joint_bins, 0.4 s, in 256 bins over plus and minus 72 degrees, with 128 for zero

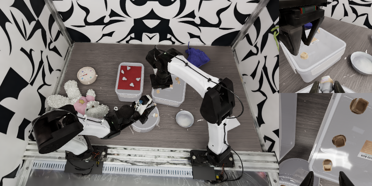R joints 39 119 108 -75 0 28, 324 -42 119, 5 5 -100, 19 -98 -4, 33. L joints -56 86 19 54 -7 -2, 221 -8 115, 61 -75 -26, -77 -63 3, 20. Camera -99 29 843, 47 3 -88, 5 -100 -1

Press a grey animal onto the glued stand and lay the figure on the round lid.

128 128 128 128 128 128 91 128 128 128 128 128 128 0
